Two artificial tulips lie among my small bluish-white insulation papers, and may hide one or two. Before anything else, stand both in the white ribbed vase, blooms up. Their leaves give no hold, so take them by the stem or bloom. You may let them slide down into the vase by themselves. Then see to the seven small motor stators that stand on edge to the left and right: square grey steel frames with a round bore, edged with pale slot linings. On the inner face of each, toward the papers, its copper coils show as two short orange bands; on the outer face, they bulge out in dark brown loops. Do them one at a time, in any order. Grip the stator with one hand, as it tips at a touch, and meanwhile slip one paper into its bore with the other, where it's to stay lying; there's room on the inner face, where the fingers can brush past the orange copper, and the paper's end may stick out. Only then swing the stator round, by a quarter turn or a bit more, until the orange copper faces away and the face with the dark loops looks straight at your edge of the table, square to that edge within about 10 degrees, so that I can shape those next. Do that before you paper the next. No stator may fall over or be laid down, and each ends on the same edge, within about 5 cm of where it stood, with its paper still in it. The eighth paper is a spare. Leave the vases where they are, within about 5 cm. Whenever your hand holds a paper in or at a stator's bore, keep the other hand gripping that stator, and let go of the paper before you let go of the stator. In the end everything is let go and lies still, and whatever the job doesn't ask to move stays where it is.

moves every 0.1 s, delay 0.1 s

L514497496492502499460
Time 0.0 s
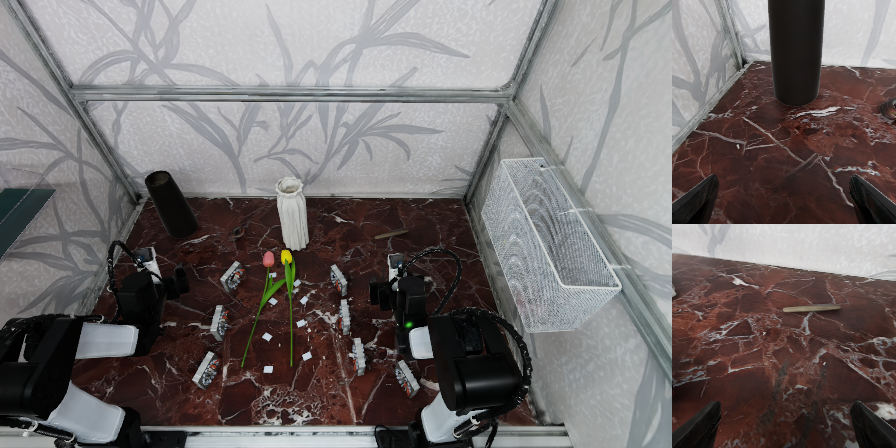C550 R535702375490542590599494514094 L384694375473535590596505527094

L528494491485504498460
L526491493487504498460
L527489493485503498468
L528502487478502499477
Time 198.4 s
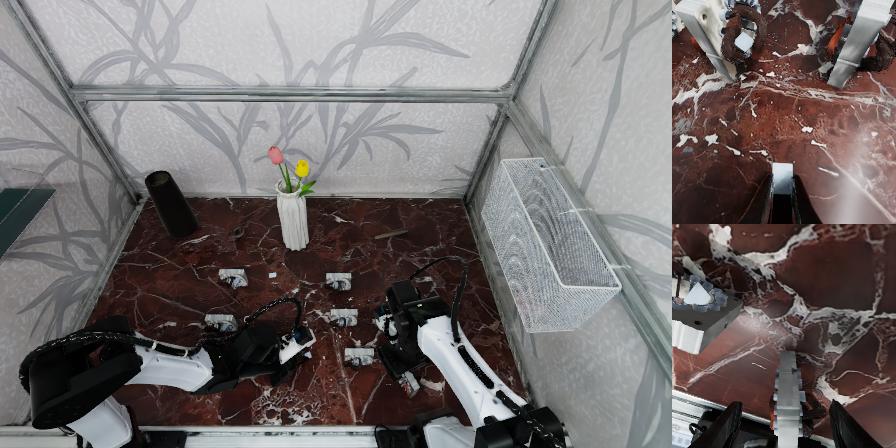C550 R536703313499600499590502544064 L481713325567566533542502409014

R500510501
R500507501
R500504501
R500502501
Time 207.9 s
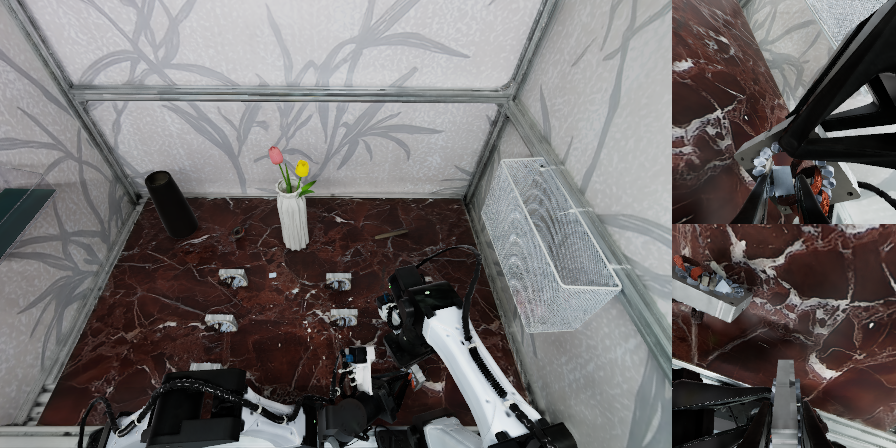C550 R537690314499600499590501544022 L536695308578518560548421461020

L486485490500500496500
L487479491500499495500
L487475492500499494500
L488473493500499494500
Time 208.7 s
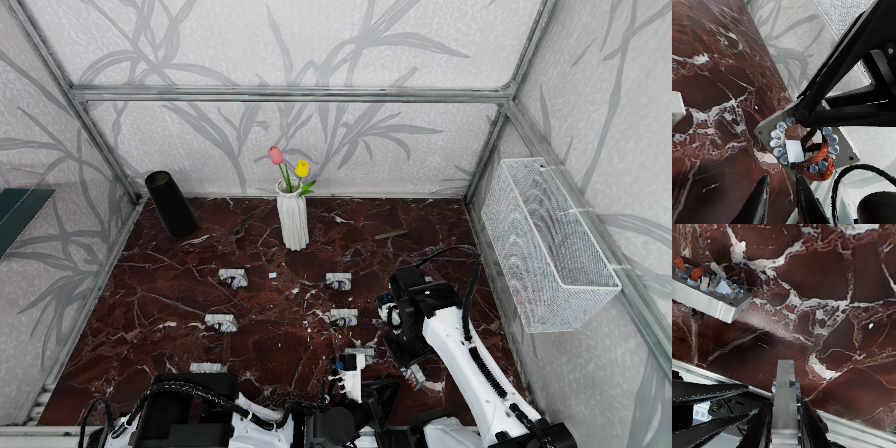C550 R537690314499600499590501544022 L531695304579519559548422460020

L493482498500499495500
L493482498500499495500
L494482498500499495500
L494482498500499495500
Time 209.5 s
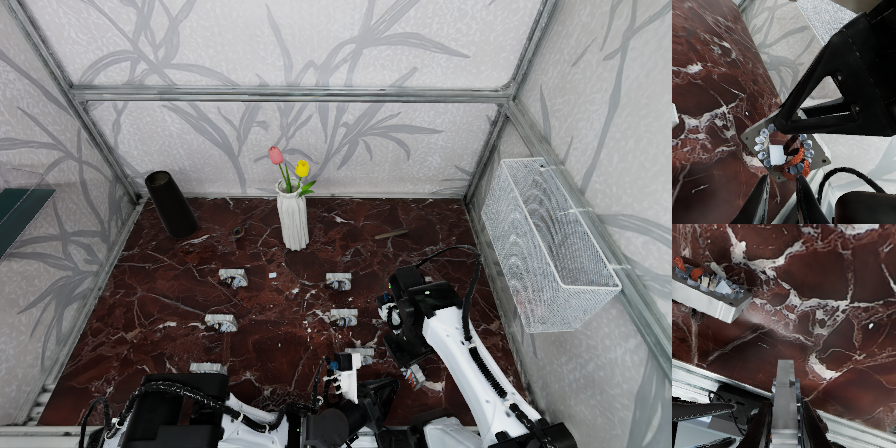C550 R537690314499600499590501544022 L529689304579514560545420461020

L499504501
L499503501
L500503500
L500502500
L500502500
L500502500
L500502500
L500502501
L500502500
L488496493
L477490485
L472485481
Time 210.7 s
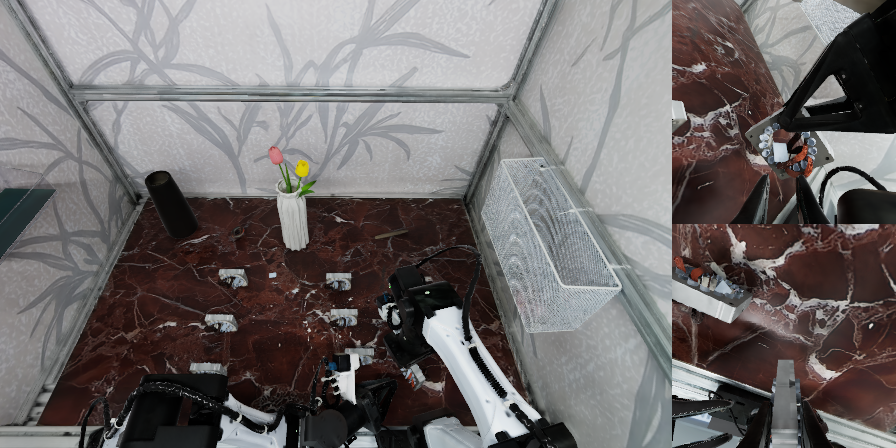C550 R537690314499600499590501544022 L526690302578517560547421461020

R502501500500506500490 L472478478
R503501501500513500490 L470478479
R503501501500516500490 L470483482
R504502501500519500490 L469483482
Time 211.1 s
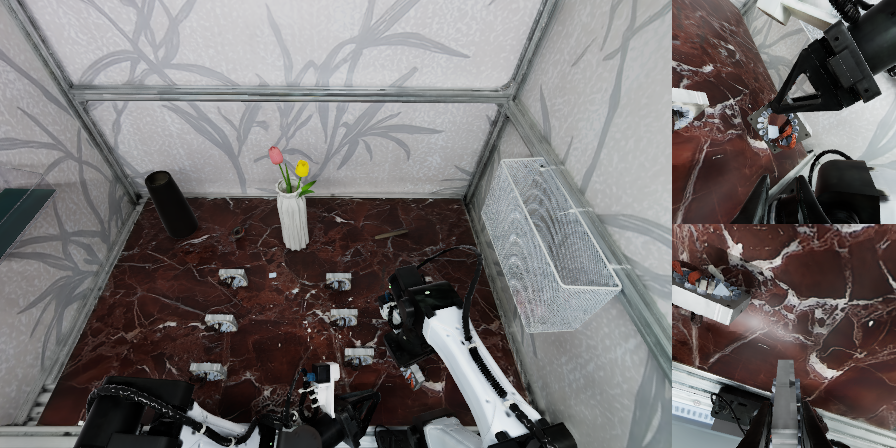C550 R537690314499600499593501537022 L516683295579515559545420460020

R504502501500520500490 L469484482
R504503500500520500490 L470487483
R505504500499522500490 L480493490
R506505499499525500490 L490500497
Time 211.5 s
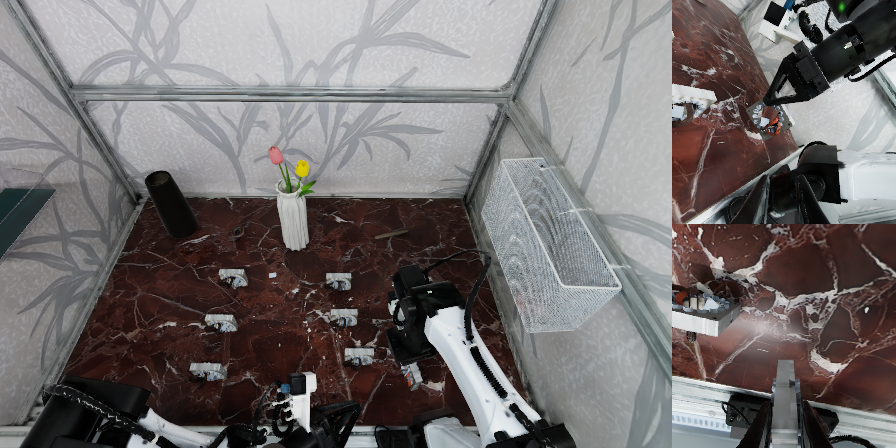C550 R537690315499600500598501519022 L507676288580513559543419460020

R506506498499528500490 L496507502500498503500
R506508497499529500490 L498509502500499503500
R506509496499530500490 L499507501
R507510495499531500490 L499506501
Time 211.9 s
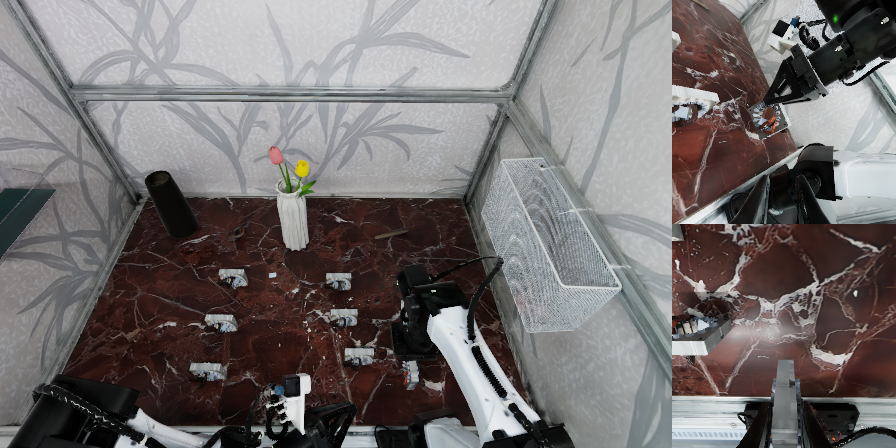C550 R539691315499600500600501493022 L506676289579514560544419461020

R506509495499531500490 L499506501
R506509495499531500490 L499505500
R506509495500531500490 L500504500
R506509494500531501490 L500503500
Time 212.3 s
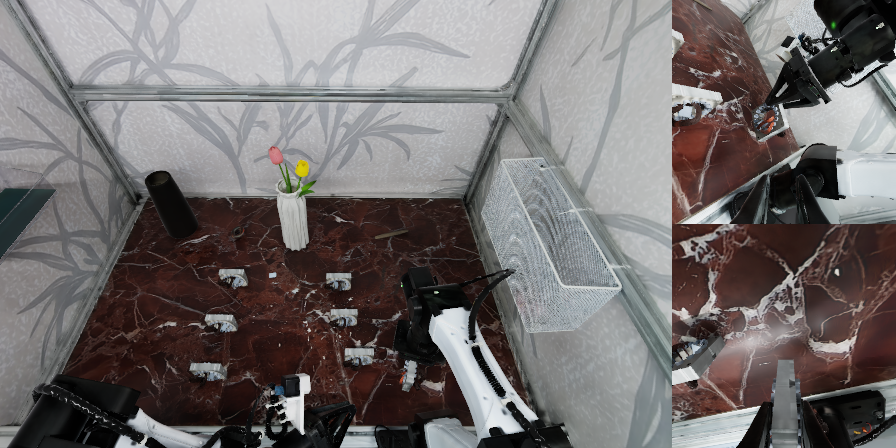C550 R540692315500600500593500464022 L506677289579515560545419461020

R505509493500531501490 L501502500
R505509493500530500490 L501502500
R504509493500530500490 L501502500
R504510493500531500490 L501502500
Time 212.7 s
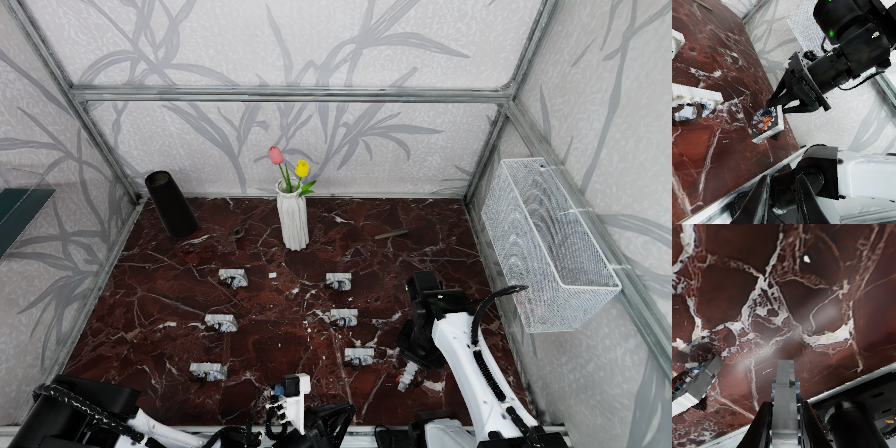C550 R541694314500600500579500439022 L506677289579515560545420461020

R504510494500531500490 L501502500
R504510493500531500490 L501502500
R504511493500531500490
R504511493500531500490
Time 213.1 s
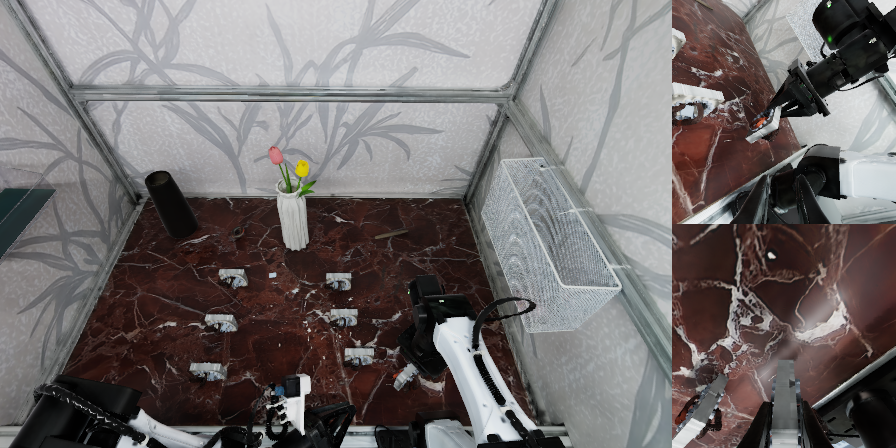C550 R542696313500600500559500419022 L506678289579515560545420461020

R504511492500531500490
R503511493500531500490
R502511492500531500490
R502511492500532500490
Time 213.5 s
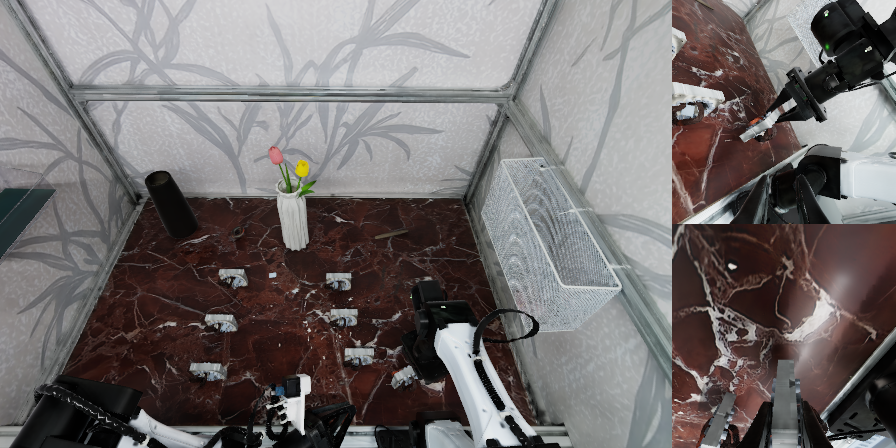C550 R543699312500600500533500406022 L506678289579515560545420461020

R502512492500532500490
R502512492500532500490
R501509494500523500490
R501506496500515500490
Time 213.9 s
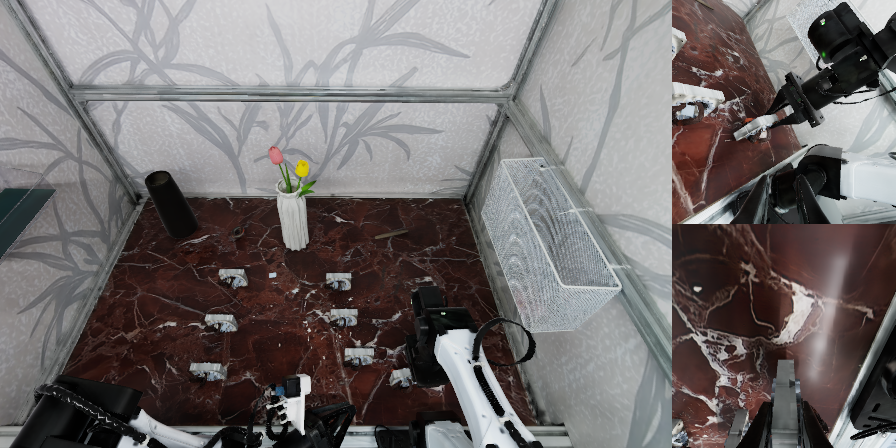C550 R543701311500600500509500400022 L506678289579515560545420461020

R501507497500508500490
R501510497500504500490
R501511496
R501511496
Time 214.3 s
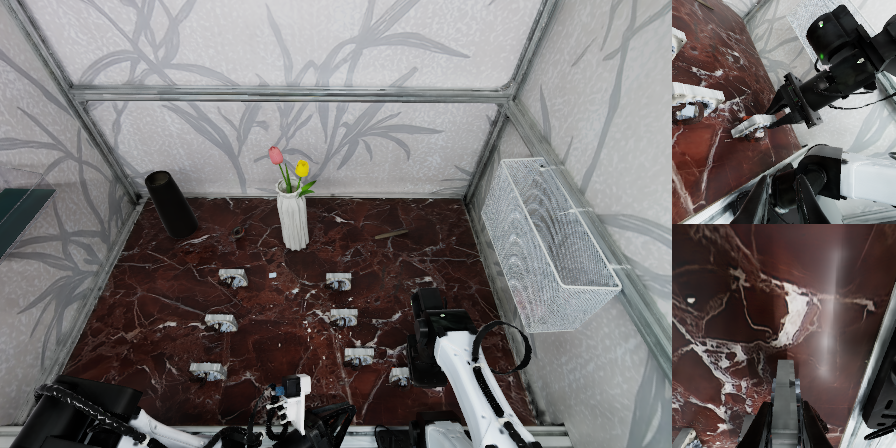C550 R544702311501600501500501400022 L506678289579515560545420461020

R501511497
R501510497
R501509497
R501507497
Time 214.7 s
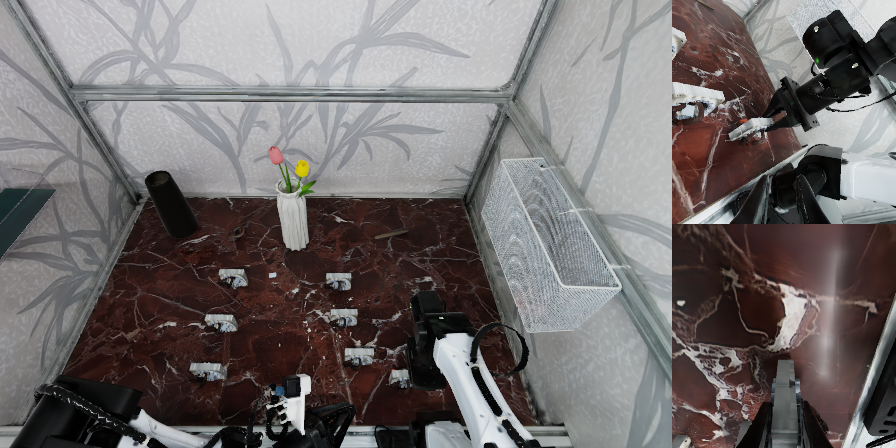C550 R544704311501600501500501400022 L506678289579515560545420461020

R501506497
R501506497
R501506496
R501504497
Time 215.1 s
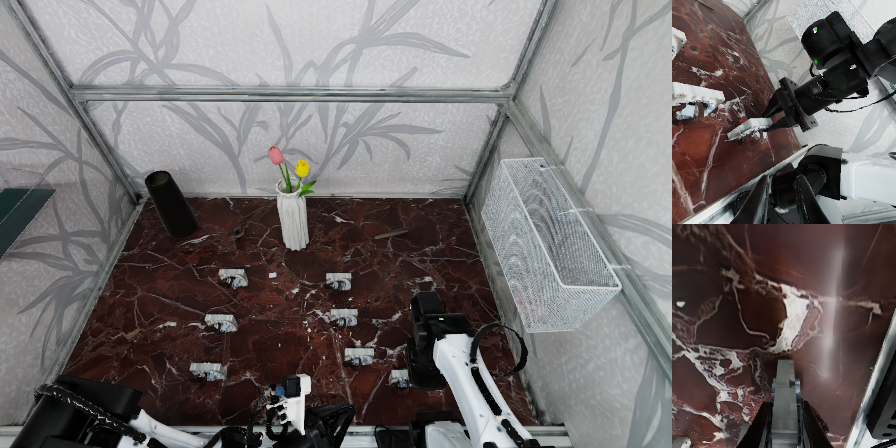C550 R544705311501600501499501400022 L506678289579515560545420461020

R500502498
R500502498
R500502497
R500502498
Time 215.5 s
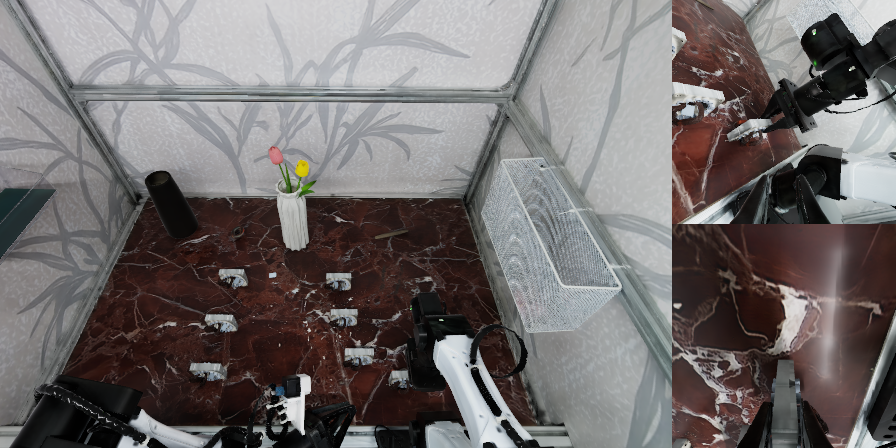C550 R544705311500600501499501400022 L506678289579515560545420461020

R500502498
R500502498
R500502498
R501502498
R501502498
R501501498
R500501498499500500540
R500501498499500500540
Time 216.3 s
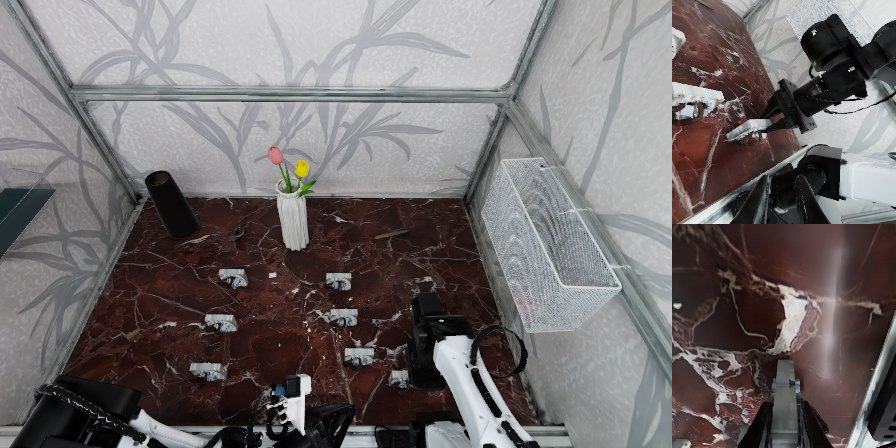C550 R544706311500600501499501400035 L506677289579515560545420461020

R500500500500500500528
R500497503
R500496504
R500496504
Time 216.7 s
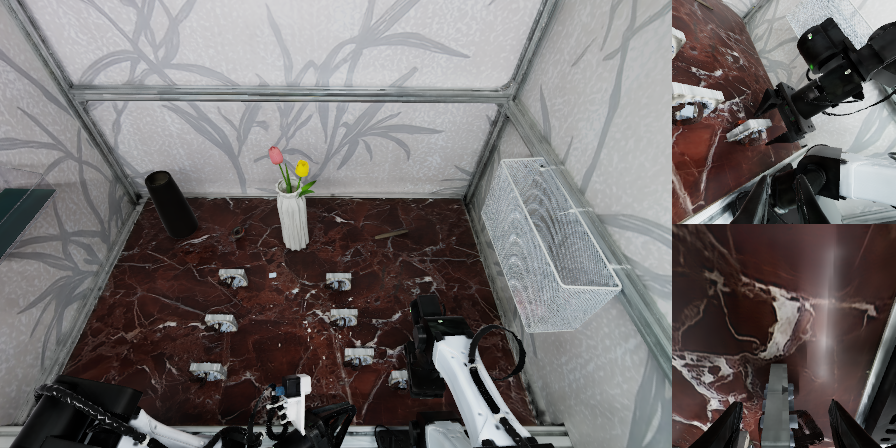C550 R544707310500600499498499400063 L506677289579515560545420461020

R500496504
R500496504
R500495503
R500493503
R500484502
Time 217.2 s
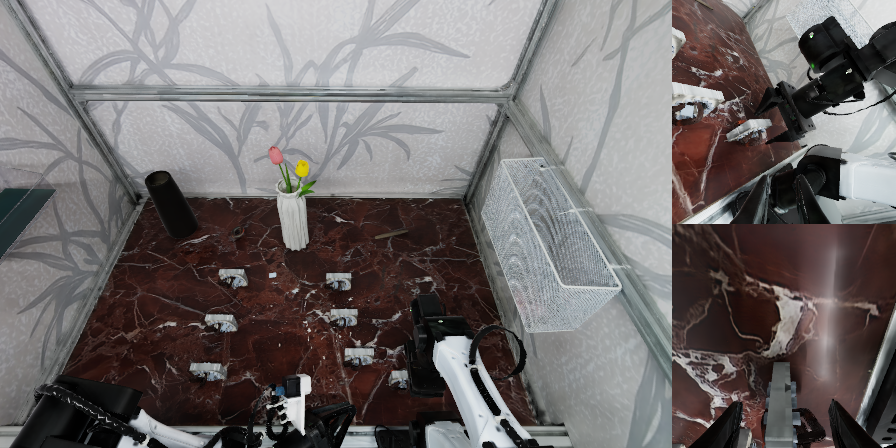C550 R544706311500600501498501400063 L506677289579515560545420461020

R500477500
R500469498
R500465495
R501453492496500500500
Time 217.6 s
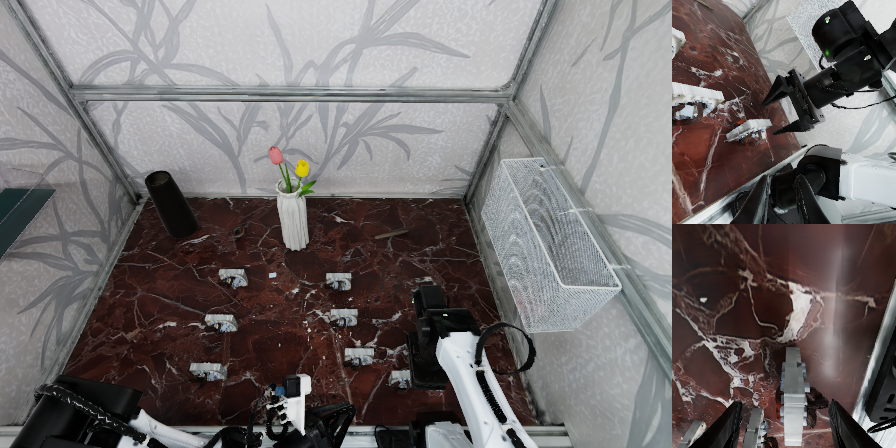C550 R544696313500600504498504400063 L506677289579515560545420461020

R501443491496500500500
R501459490495500500500
R501482487493499500500
R501502484491499499500
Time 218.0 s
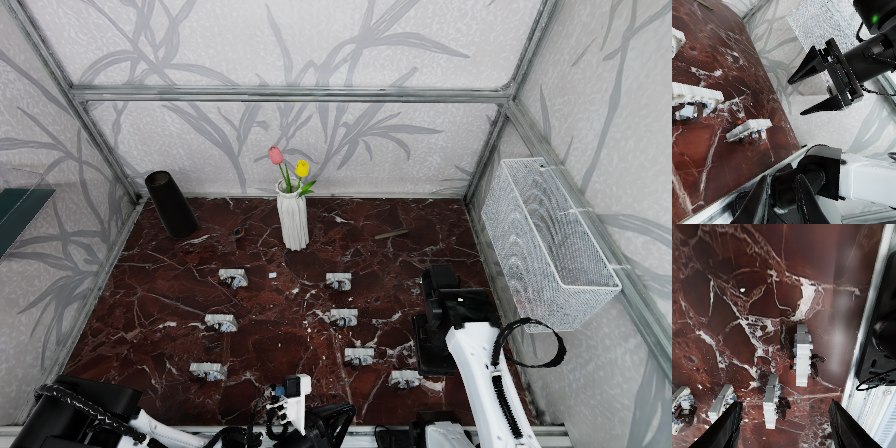C550 R544681314500600507498507400063 L506677289579515560545420461020

R500504488494499500500
R500504493496499500500
R500504496497499500500
R499504497497499500500
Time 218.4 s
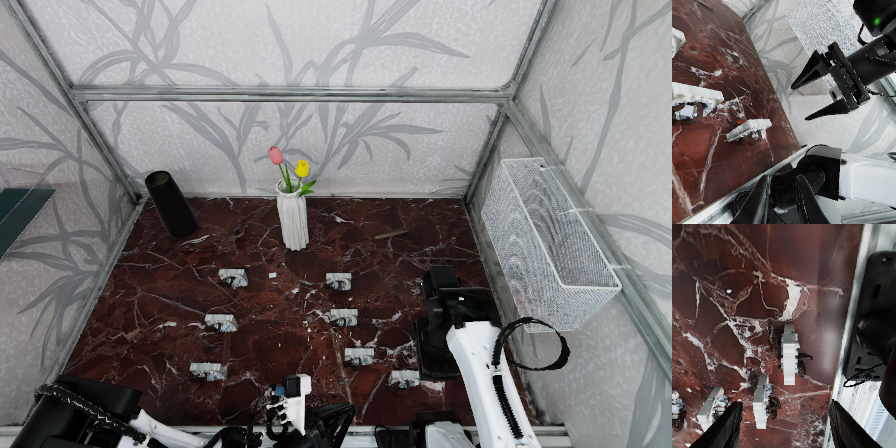C550 R544681312500600503498503400063 L506677289579515560545420461020

R499503497
R500503498
R500502498
hold
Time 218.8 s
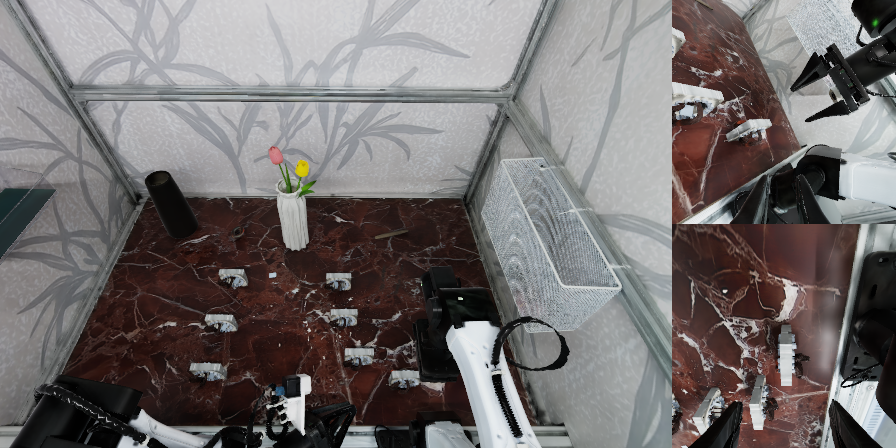C550 R544682311500600501498501400063 L506677289579515560545420461020

hold
hold
hold
hold
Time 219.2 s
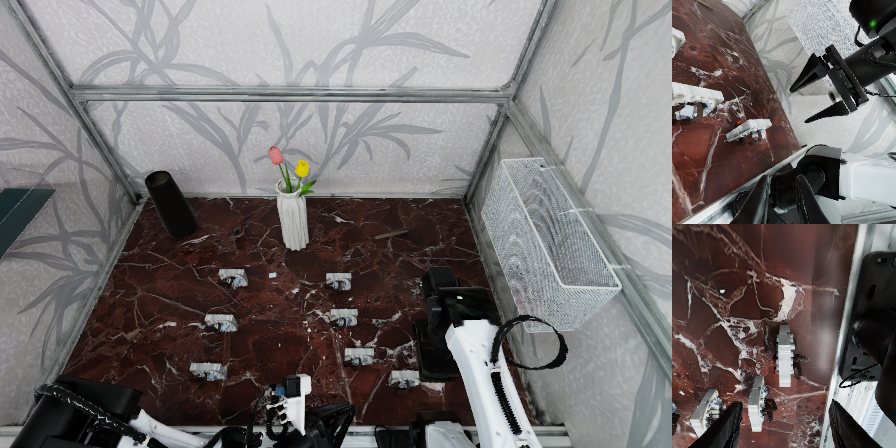C550 R544682311500600501498501400063 L506677289579515560545420461020

hold
hold
hold
hold
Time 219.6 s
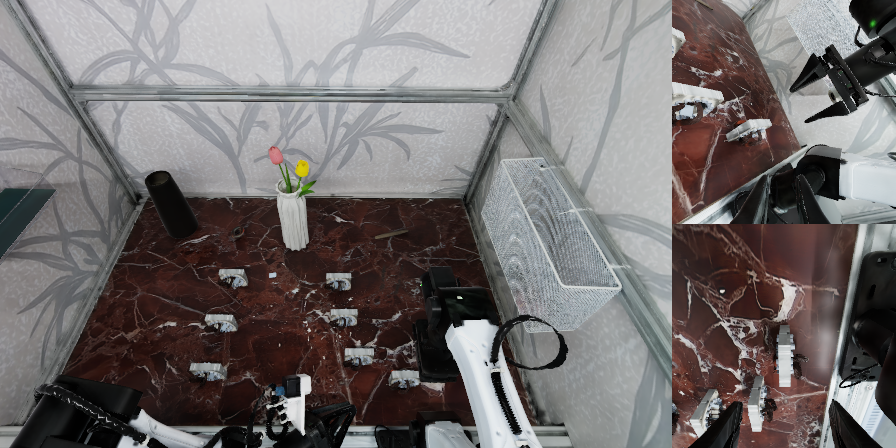C550 R544682311500600501498501400063 L506677289579515560545420461020

hold
hold
hold
hold
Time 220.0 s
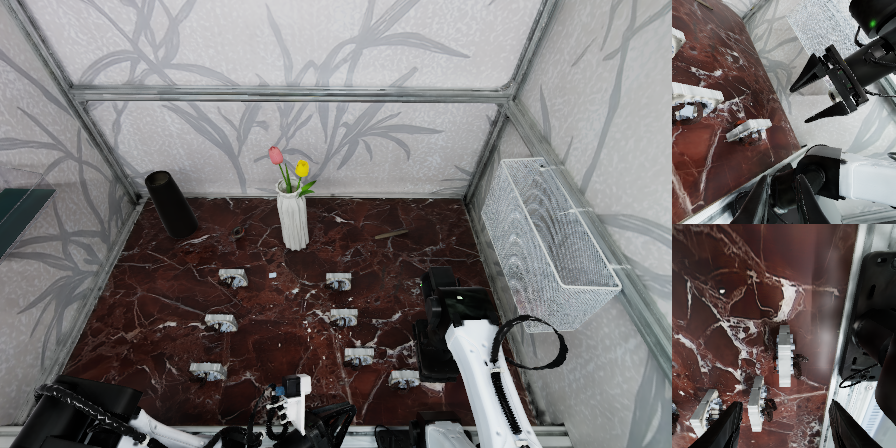C550 R544682311500600501498501400063 L506677289579515560545420461020

hold
hold
hold
hold
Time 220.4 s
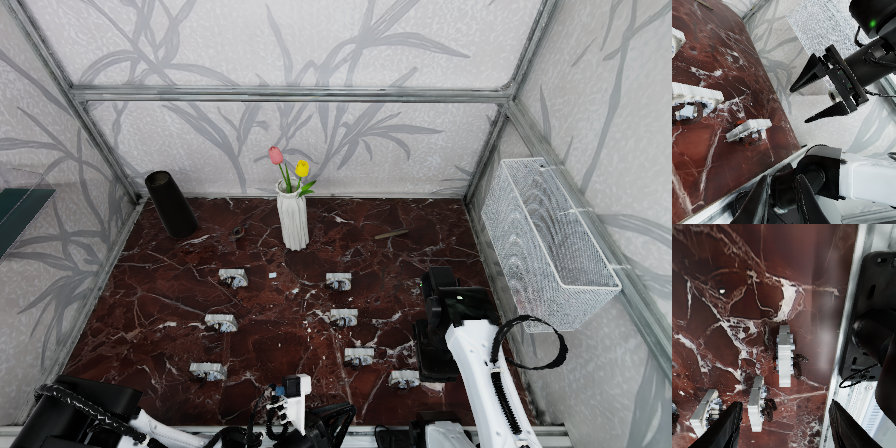C550 R544682311500600501498501400063 L506677289579515560545420461020

done
